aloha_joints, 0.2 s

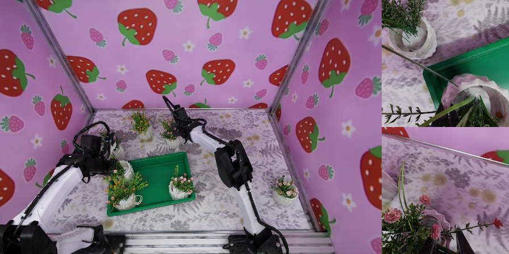R joints 33 130 106 -21 10 10, 525 4 110, 68 23 -70, 32 -95 0, 25. L joints -2 68 52 -48 3 6, 277 287 137, 42 -7 -90, -16 -99 0, 9. Camera -122 -57 887, 64 0 -77, 0 -100 0
[-0.034, 1.187, 0.903, -0.842, 0.052, 0.113, 0.10, 0.580, 2.269, 1.858, -0.372, 0.179, 0.179, 0.28]

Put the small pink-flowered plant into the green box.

[-0.021, 1.180, 0.816, -0.712, 0.067, 0.131, 0.00, 0.578, 2.294, 1.811, -0.304, 0.176, 0.176, 0.28]
